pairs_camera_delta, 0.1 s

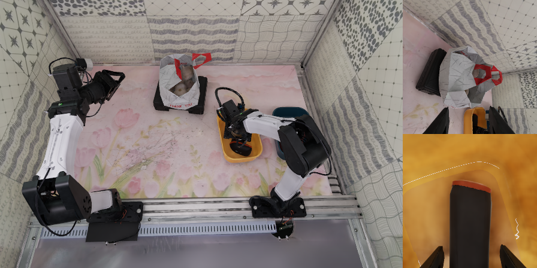R 157 1 1029, 13 14 98, 98 12 -15, 61. L -284 -187 816, 46 -51 72, 58 -45 -68, 44. Camera 925, 1 -49 -87

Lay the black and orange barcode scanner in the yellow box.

R: position x=-3 y=-3 z=-20 rotation rx=+0.3 ry=-0.5 rz=+0.3 grip=+1 | L: rotation rx=-0.1 ry=+0.1 rz=+0.1 grip=+1
